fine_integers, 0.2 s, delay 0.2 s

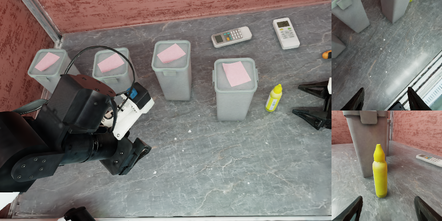R 375 -236 58, 34 94 -7, 94 -34 0, 76. L 180 156 239, 37 -32 -87, -65 -76 0, 60. Camera 8 4 697, 46 18 -87, 8 -98 -16
37458,-23567,5794,-15226,-10698,-14165,7623,17956,15629,23948,27050,-9901,7088,5974

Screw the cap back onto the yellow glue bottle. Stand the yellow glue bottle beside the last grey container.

37054,-24912,7460,-15444,-10712,-14775,7611,17927,15638,23949,27053,-9897,7080,5952
